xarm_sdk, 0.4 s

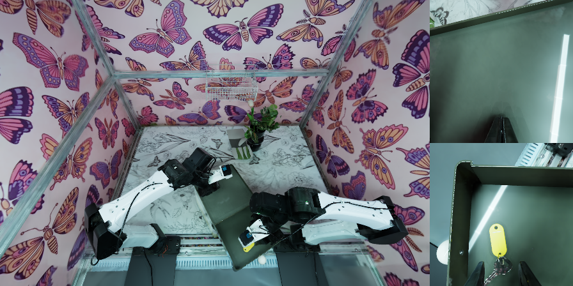R -18 -89 215, -25 39 -88, 87 50 -2, 35. L 174 38 223, 12 -58 -81, -98 -21 0, 0. Camera -153 47 902, 64 0 -77, -1 -100 -1
right.set_servo_cartesian([-17.6, -89.2, 215.1, -178.4, -27.7, 119.1])
right.set_gripper_position(318)
left.set_servo_cartesian([174.2, 37.8, 222.8, -179.9, -36.2, -78.2])
left.set_gripper_position(0)

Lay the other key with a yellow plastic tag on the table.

right.set_servo_cartesian([-30.8, -79.5, 182.2, -178.9, -29.0, 128.6])
right.set_gripper_position(328)
left.set_servo_cartesian([174.0, 41.3, 217.9, -180.2, -35.0, -77.5])
